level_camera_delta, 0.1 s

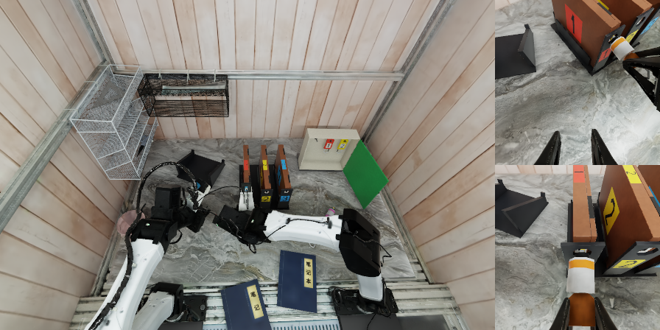R 9 744 400, 1 62 79, 100 -2 1, 23. L -136 695 362, 40 70 59, 84 -2 -54, 29. Camera 878, 1 78 62, 100 -1 0

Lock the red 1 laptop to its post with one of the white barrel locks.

R497500499501501502477 L500500500500500500499
